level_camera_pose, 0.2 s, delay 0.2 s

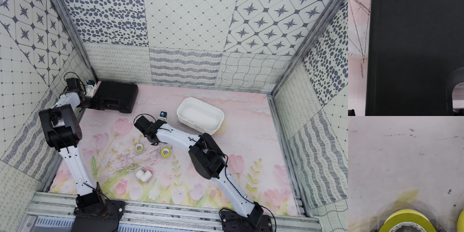R -50 866 488, 15 84 53, 97 -2 -26, 48. L -433 829 663, 8 83 55, 99 -1 -14, 93. Camera 886, 1 82 57, 100 -1 0
R487717372515584553597498474048 L392707416508583555599499486093

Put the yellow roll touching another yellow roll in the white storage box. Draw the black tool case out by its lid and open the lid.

R487698372515583553597499474032
